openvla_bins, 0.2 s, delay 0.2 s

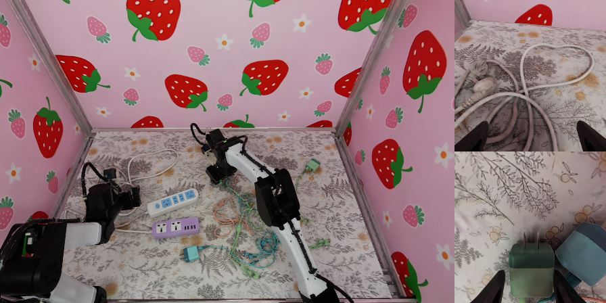R -33 102 1043, -17 48 86, 79 -47 41, 54. L -371 137 952, -4 -36 93, 100 -9 0, 95. Camera 887, 0 -65 -76

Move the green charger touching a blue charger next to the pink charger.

127 130 132 128 128 128 146 128 128 128 128 128 128 255
